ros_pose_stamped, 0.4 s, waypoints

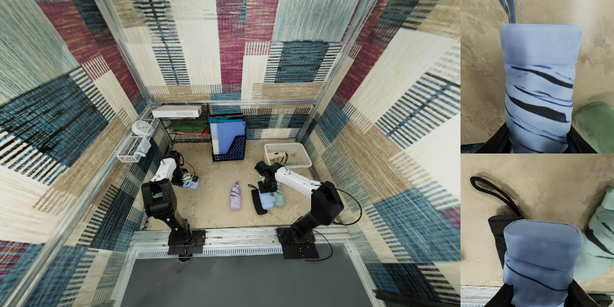R 227 -159 79, -2 -1 -100, 10 -99 0, 45. L 301 364 93, -1 0 -100, -98 18 1, 48. Camera -112 59 889, 63 -1 -78, -2 -100 -1
right_pose: {position: {x: 0.2273, y: -0.1595, z: 0.0795}, orientation: {x: 0.999, y: 0.051, z: -0.012, w: 0.003}}
right_gripper: {position: 0.0454}
left_pose: {position: {x: 0.3008, y: 0.3645, z: 0.0932}, orientation: {x: 0.640, y: -0.769, z: -0.005, w: 0.003}}
left_gripper: {position: 0.0478}

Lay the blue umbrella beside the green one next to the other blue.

right_pose: {position: {x: 0.1951, y: -0.0632, z: 0.1008}, orientation: {x: 0.954, y: 0.300, z: -0.006, w: 0.003}}
right_gripper: {position: 0.0344}
left_pose: {position: {x: 0.3008, y: 0.3643, z: 0.0932}, orientation: {x: 0.640, y: -0.769, z: -0.004, w: 0.003}}
left_gripper: {position: 0.0336}
